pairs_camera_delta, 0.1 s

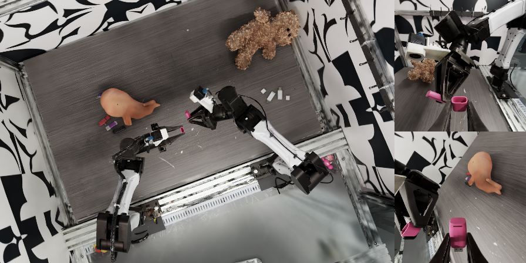R -19 -49 1181, -90 15 42, 20 -70 68, 19. L -59 -2 1147, 95 -32 2, 33 94 -8, 19. Camera 1389, 0 -5 -100

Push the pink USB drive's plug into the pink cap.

R: position x=-3 y=+10 z=-50 rotation rx=+17.6 ry=-12.7 rz=-9.4 grip=-7 | L: position x=+1 y=-6 z=-1 rotation rx=+0.4 ry=-0.2 rz=-0.8 grip=-6
